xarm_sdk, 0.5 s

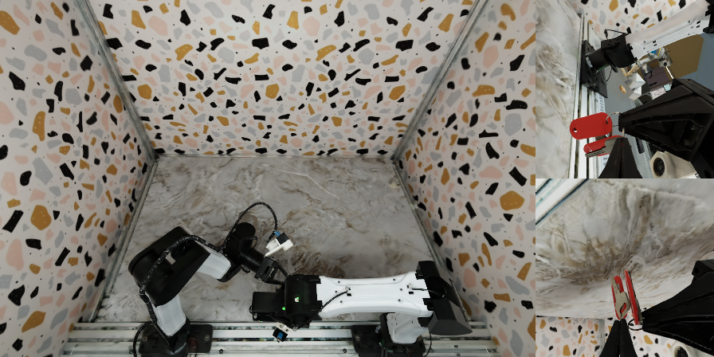R 102 -44 140, 51 -13 -85, 48 86 15, 2. L 120 -16 132, -52 -85 -5, -40 19 90, 2. Camera -121 57 875, 64 -1 -76, 0 -100 2
right.set_servo_cartesian([102.4, -43.6, 139.8, 170.0, 30.1, 145.9])
right.set_gripper_position(17)
left.set_servo_cartesian([120.4, -16.2, 132.4, 93.4, -25.9, -32.7])
left.set_gripper_position(15)

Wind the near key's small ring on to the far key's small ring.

right.set_servo_cartesian([103.1, -42.4, 140.8, 169.7, 29.8, 145.8])
right.set_gripper_position(0)
left.set_servo_cartesian([120.5, -21.7, 129.3, 93.8, -25.5, -32.1])
left.set_gripper_position(0)
